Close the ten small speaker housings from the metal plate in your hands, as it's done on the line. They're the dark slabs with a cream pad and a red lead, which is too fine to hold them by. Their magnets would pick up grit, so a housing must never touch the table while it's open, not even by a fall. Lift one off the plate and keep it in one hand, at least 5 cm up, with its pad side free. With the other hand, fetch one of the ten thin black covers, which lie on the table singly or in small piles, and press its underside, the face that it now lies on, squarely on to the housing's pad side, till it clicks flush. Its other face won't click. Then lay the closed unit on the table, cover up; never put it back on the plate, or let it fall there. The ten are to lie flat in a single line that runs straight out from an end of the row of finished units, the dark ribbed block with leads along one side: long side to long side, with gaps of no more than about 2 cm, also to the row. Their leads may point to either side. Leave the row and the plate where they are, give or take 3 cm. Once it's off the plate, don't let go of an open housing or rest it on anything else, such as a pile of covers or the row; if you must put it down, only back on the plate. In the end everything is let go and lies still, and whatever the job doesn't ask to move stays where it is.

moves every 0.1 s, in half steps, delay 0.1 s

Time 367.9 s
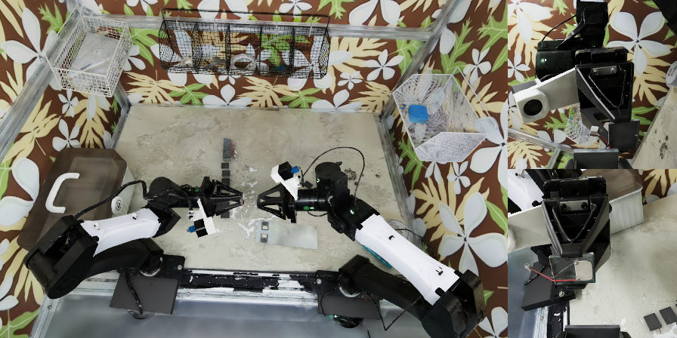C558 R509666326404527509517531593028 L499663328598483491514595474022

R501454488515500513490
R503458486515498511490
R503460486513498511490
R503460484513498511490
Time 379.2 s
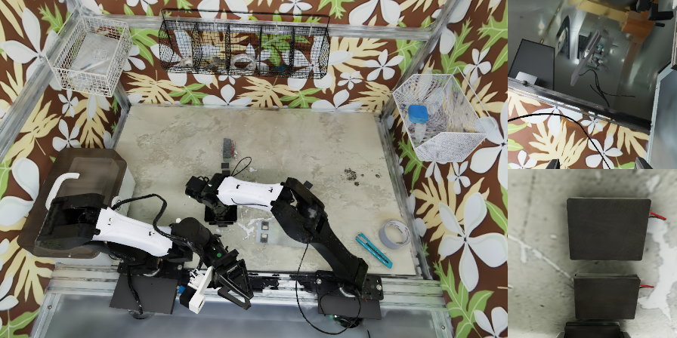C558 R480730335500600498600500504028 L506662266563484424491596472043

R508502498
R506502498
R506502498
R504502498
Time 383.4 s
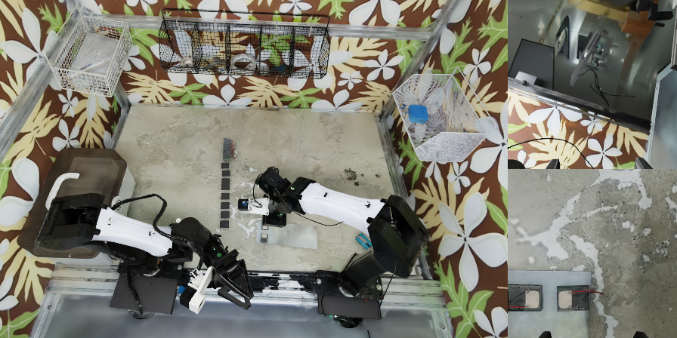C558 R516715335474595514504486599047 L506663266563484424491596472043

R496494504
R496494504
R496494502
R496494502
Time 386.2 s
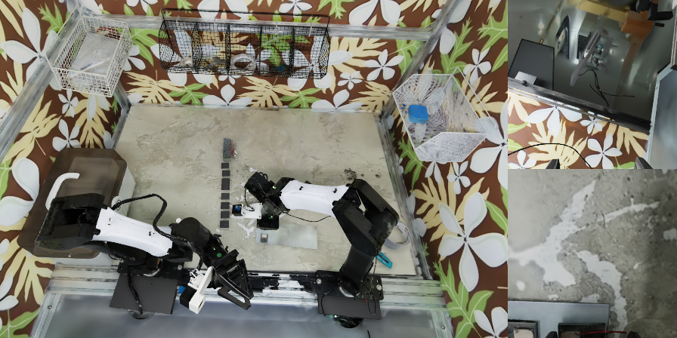C558 R514728334485599504504497600040 L506663266563484424491596472043

R504502496
R504502498
R504502498
R504502498
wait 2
R504506498498500498500
R506512496498500496500
R506514496
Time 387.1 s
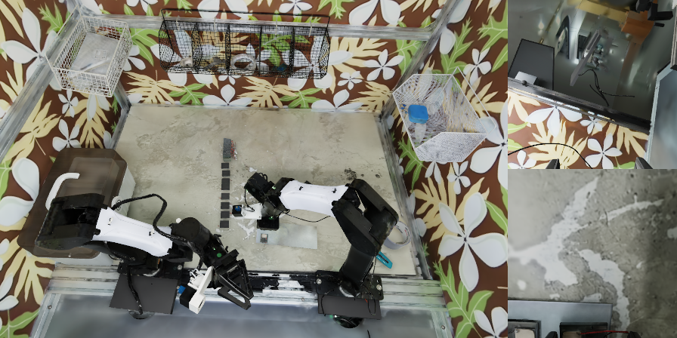C558 R515729333486599503504497600040 L506663266563484424491596472043

R506514496498500496500
R506514496
R504514496
R504510498
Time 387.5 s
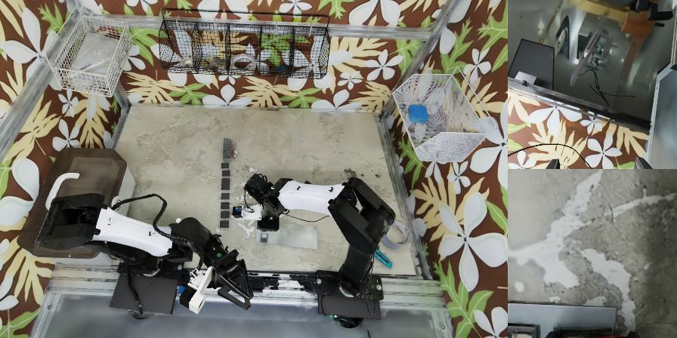C558 R515730333488599502504499600040 L506663266563484424491596472043

R502508498
R502508498
R502508498
R502508498
R502506498
R504506498
R504506498
R504506498
R504506498
R504506498
R504506498
R504506498
R504506498498500498491 L500500500500500500522
R504506498498500498491 L500500500500500500522
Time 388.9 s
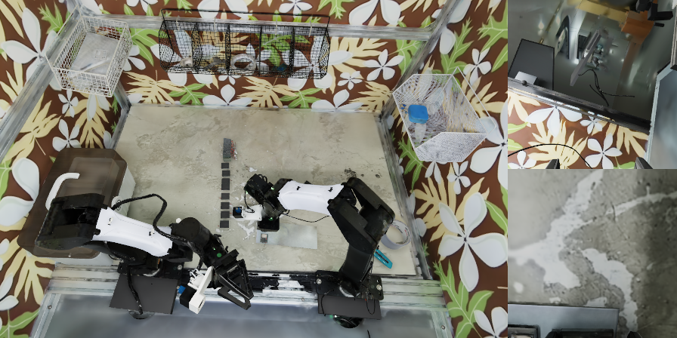C558 R515731333488599501504499600038 L506663266563484424491596472048

R502506498500500498495 L500500500500500500512
R502506502
R502506500
R502506500
R502506500500500498494
R502506500500500498494
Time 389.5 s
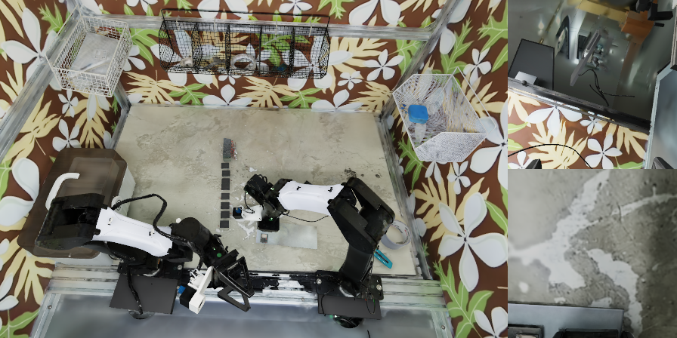C558 R515731332488599501504500600031 L506663266563484424491596472064

R502506500500500498495
R502506498
R502506498
R502506498
R498490502502500504487 L505500520500492500500
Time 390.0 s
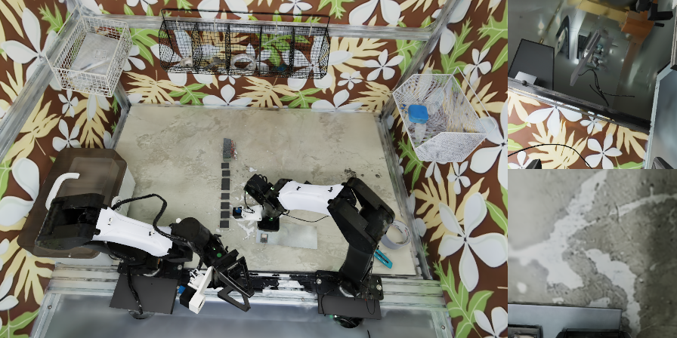C558 R515731332488599501504499600028 L506663266563484424491596472064

R494476506506500508487 L512500537500486500500
R483430515511504517488 L518498587500468500500
R471386523513508527490 L523496631500454498500
R460336532513524553490 L512496666500442498500
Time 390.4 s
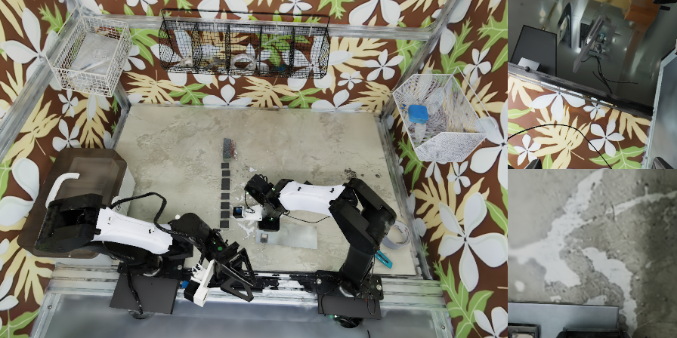C558 R515729333486599504505497600028 L508663275571484431494596471064

R452304536508536576490 L503496674500440498500
R455300528499542592490 L481496675498438498500
R463308520493542600490 L468494670498438500500
R470318501489532607490 L457494644498446500500
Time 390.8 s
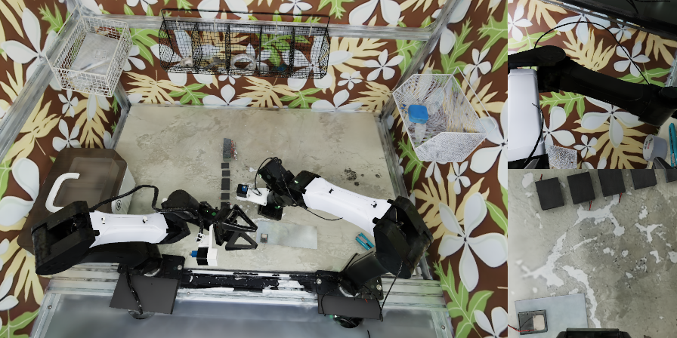C558 R511705338458589515524495597028 L508663306591484462506596472064

R477318487490524613490 L454494622498454500500
R487306471496510618490 L464500582496468500500
R494292458502500622490 L473504555494478502500
R503298436508484616490 L485500525494490500500
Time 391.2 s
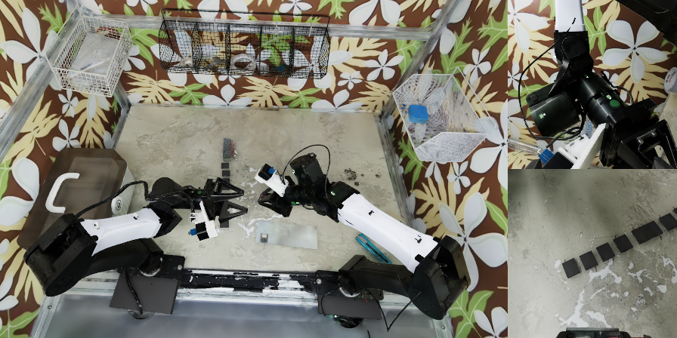C558 R512685337423560523539515591028 L501663326598483488513596476064

R508310418515472607490 L490496508
R484352427516470581490 L496498504
R463390442517472557490 L496498502
R456414468516482535490 L496498504
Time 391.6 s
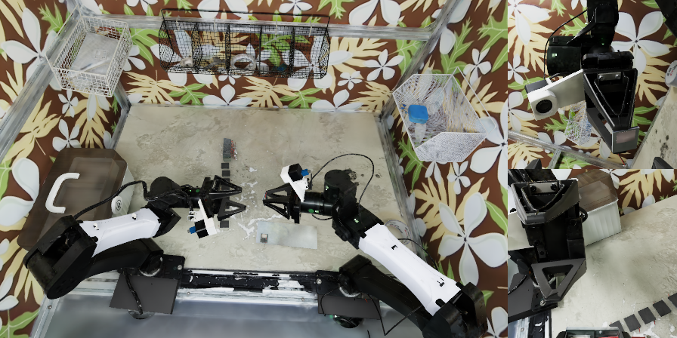C558 R512666329404520520525528593028 L500663327598483490514596475064

R461438480513488523490 L496498504
R482448493513496517490 L496498502
R496446496515500515490
R502448498515500513490
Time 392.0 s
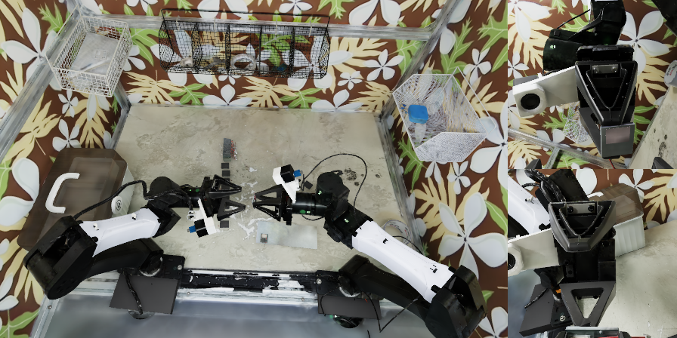C558 R506664326402513513516531594028 L500663328598483491514596474064

R502454496513500511490
R502456494513500511490
R502456494513500511490
R504460494512498509490
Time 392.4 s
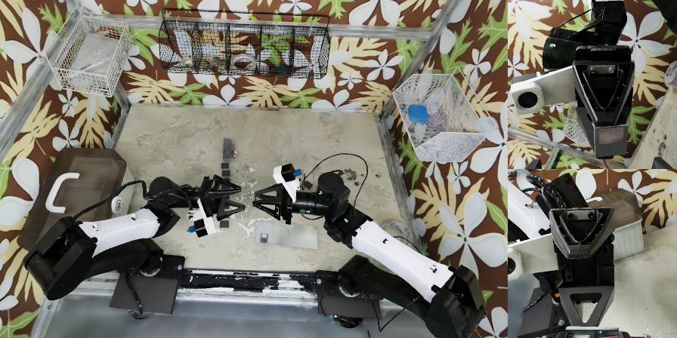C558 R506663326402511513516530594028 L499663328598483491514595473064

R504466496510498507490
R502478498506498506490
R500484500
R500488502
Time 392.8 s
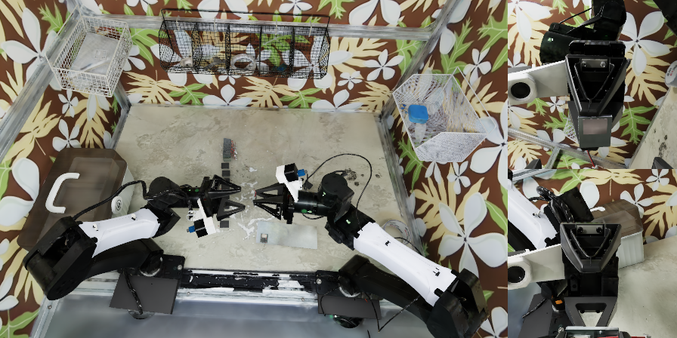C558 R506659326401508514515526595028 L499662328598483491514595474064

R500492500
hold
hold
hold
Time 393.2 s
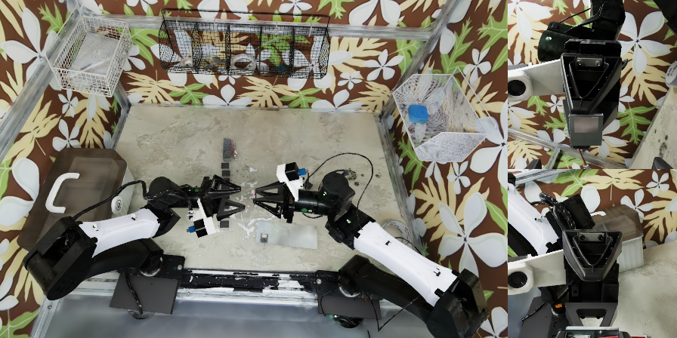C558 R506658326401506514515525596028 L499662328598483491514595474064

hold
R492504500
R486508501498500502490
R480510503
R476510501498500504490
R476512503
R480514505498504504490
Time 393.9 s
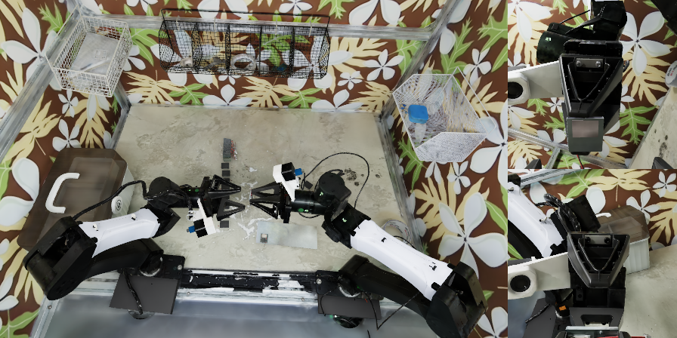C558 R504658325401505511512526596028 L499662328598483491514595474064

R482516505
R484518505
R486522505496504498490
R488526507496504496490
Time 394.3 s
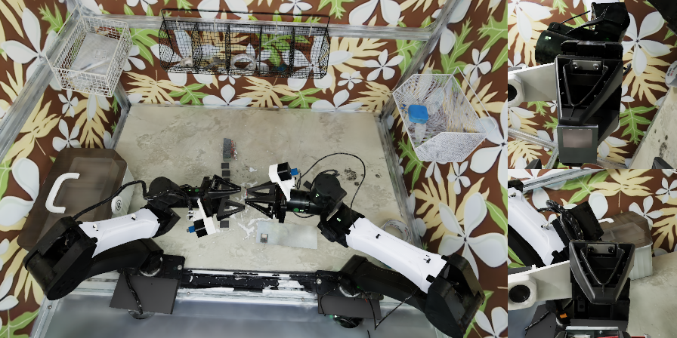C558 R501657325401502511511525596028 L499662328598483491514595474064

R488526507496504496490
R488524505496504496490
R490520502
R492518502
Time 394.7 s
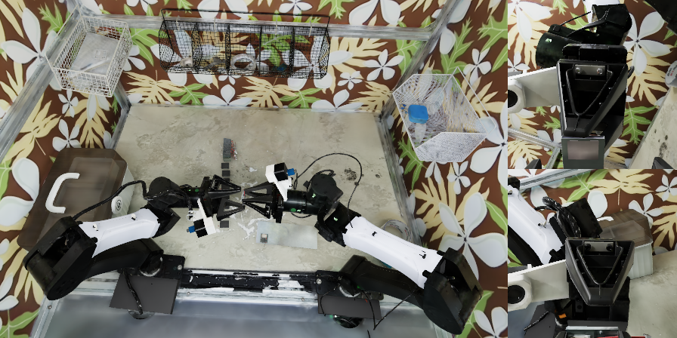C558 R499658325401503511511526596028 L499662328598483491514595474064

R494516504
R496518504
R496516504
R496516502
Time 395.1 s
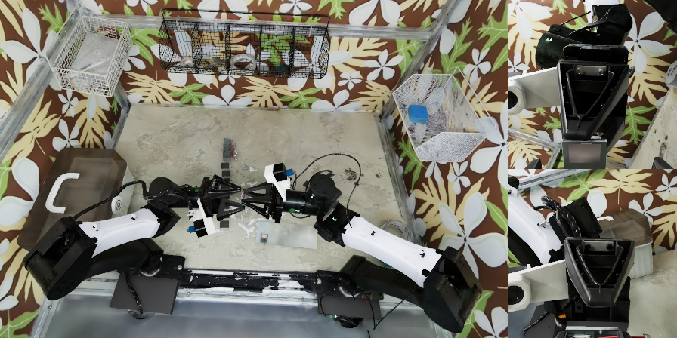C558 R499659326401503511511526596028 L499662328598483491514595474064

R498516502
R500514502
R500512502
R500510500
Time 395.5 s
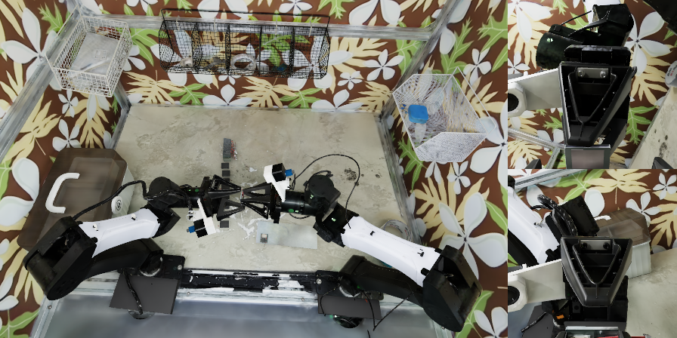C558 R498660326401503512513527596028 L499662328598483491514595474064

R500506500
hold
hold
hold
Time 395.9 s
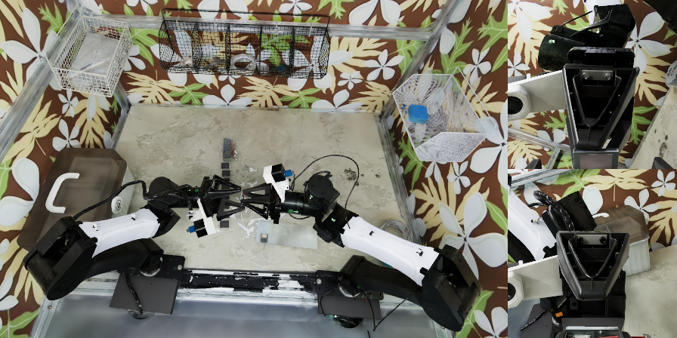C558 R498661326401504513514527595028 L499662328598483491514595474064

L500500500500500500460
L500500500500500500460
L500500500500500500464
L500500500500500500484
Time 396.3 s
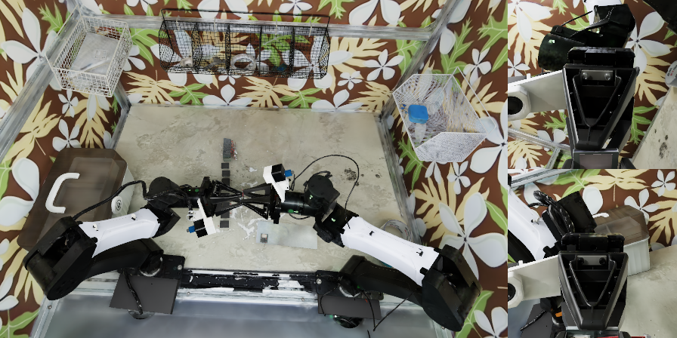C558 R498661326401504513514527595028 L499662328598483491514595474024

L500500500500500500488
L500500500500500500488
L500500500500500500488
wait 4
R500500498500500502514
R500500500500500500506
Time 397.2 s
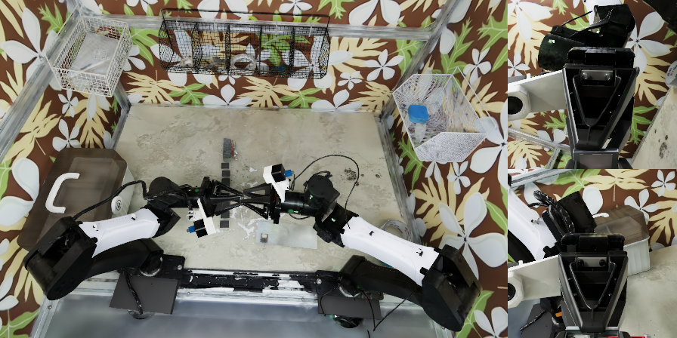C558 R498661326401504513514527595029 L499662328598483491514595474022

hold
hold
hold
hold
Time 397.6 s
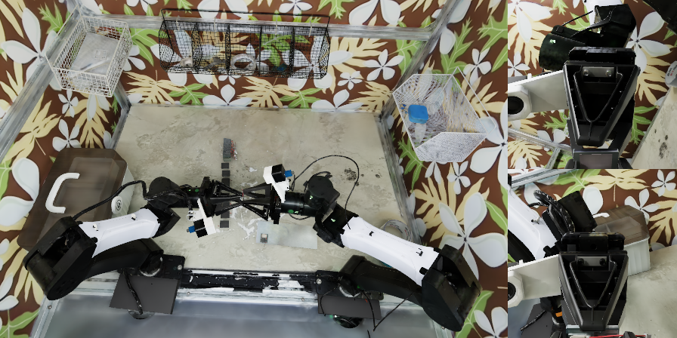C558 R498661326401504513513527595034 L499662328598483491514595474022

hold
R516496499500500500521
R532494498500500500521
R553496515506508494511
R566506533511512485500
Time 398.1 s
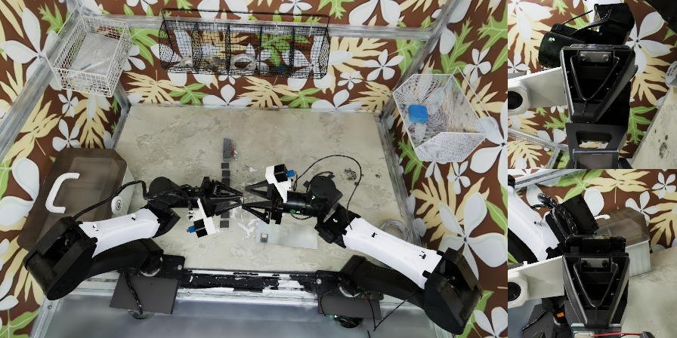C558 R501659326401503514514526596054 L499662328598483491514595474022

R554534577520522459500
R538556612531528438500
R528570629538526420500
R533590633541522408500
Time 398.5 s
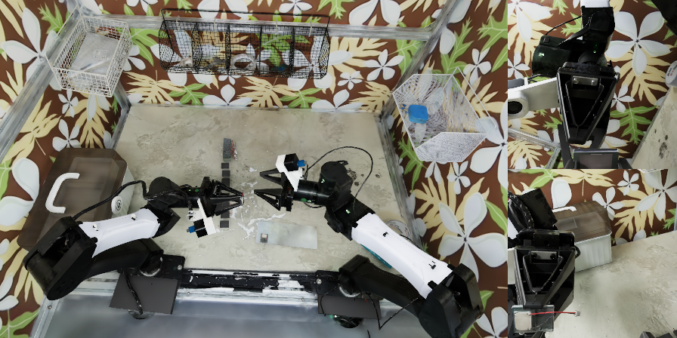C558 R508660339405516527529512595054 L499662328598483491514595474022

R546614620537512398500
R555616607535502392500
R566620589531490390500
R574620574524480389500
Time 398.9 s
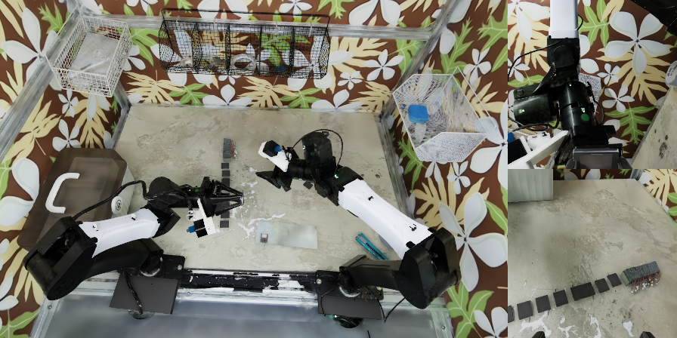C558 R511674359423550539534480592054 L499662328598483491514595474022

R583620558519468391500
R588616548511458391500
R592614533503450396500
R593610523495442398500
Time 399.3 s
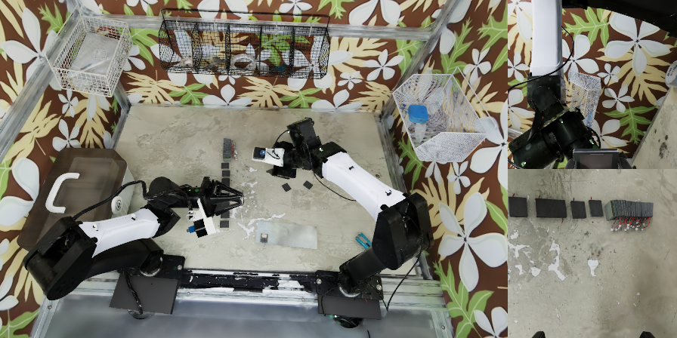C558 R519691371451579537505460591054 L499662328598483491514595474022

R595610509487438407500
R594608503482436411500
R578606490479450431500
R561600485476464451500
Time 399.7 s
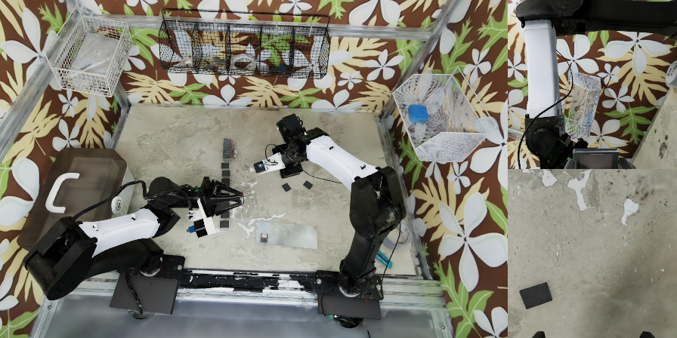C558 R529707376481595525464469588054 L499662328598483491514595474022

R545576480478478469500
R535556480481488479500
R527532483485494487500
R523520483488496491500
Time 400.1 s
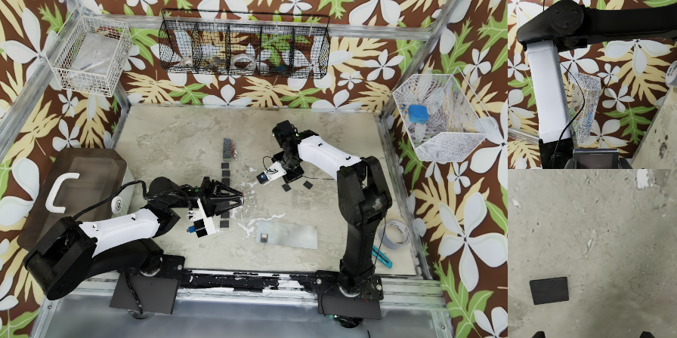C558 R533718375492598518450481584054 L499662328598483491514595474022

R521516483488498493500
R521516483488498493500
R521516483488500493500
R521516483488500493500
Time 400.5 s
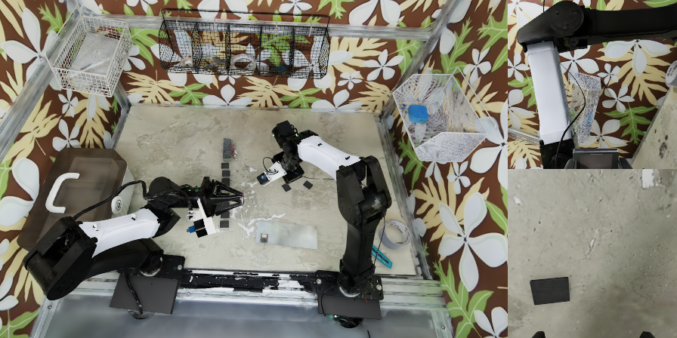C558 R534718375493598517449481584054 L499662328598483491514595474022

R519514485490500493500
R511508489492500494500
R506502494
hold
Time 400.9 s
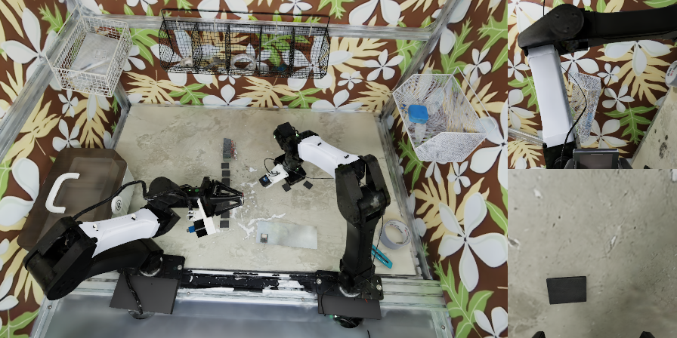C558 R536720373496599512448487585054 L499662328598483491514595474022

R498496502
R498496504
R498496504
hold
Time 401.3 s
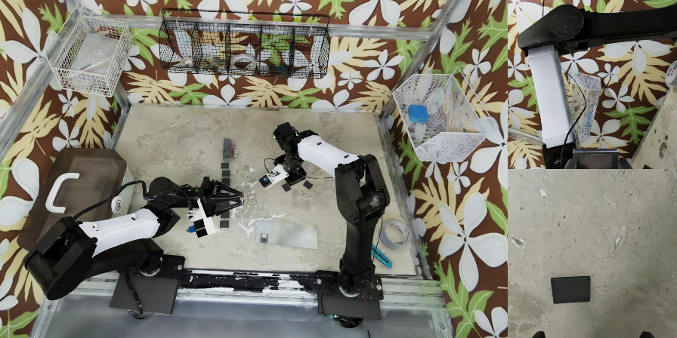C558 R536720373496599512448488585054 L499662328598483491514595474022

hold
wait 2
R500514496498500498492
R502528492494498496492
R503544488490498495495
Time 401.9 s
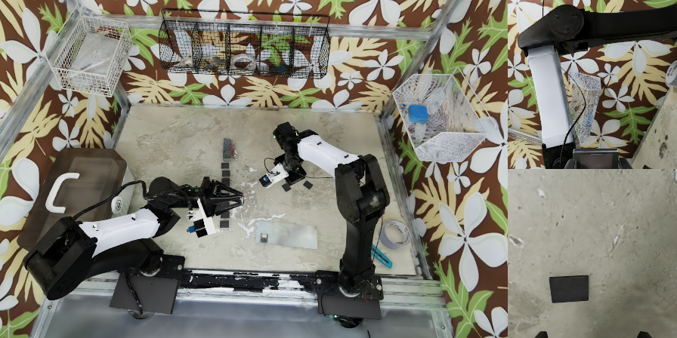C558 R536720373497599512448488585049 L499662328598483491514595474022

R505556484486498493500
R503550484488498495500
R503540486490500497500
R502528490494500498500
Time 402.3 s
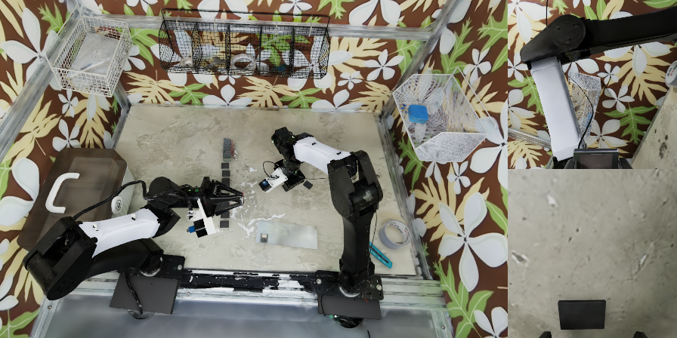C558 R537727371500600505448496585047 L499662328598483491514595474022

R502522490494500498500
R502522490
R502520490
R502518492
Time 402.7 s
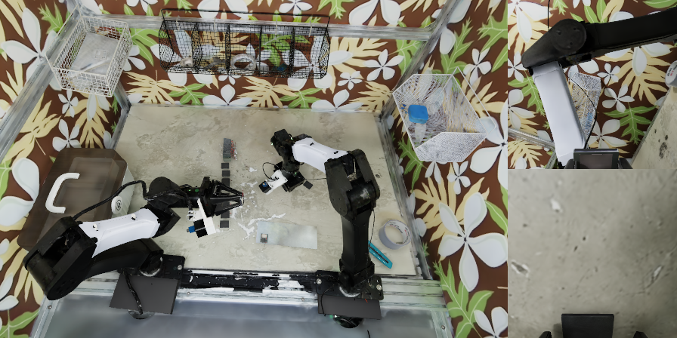C558 R538730371501600503448498585047 L499662328598483491514595474022

R502518492496500498500
R502518490
R502518490
R502512492
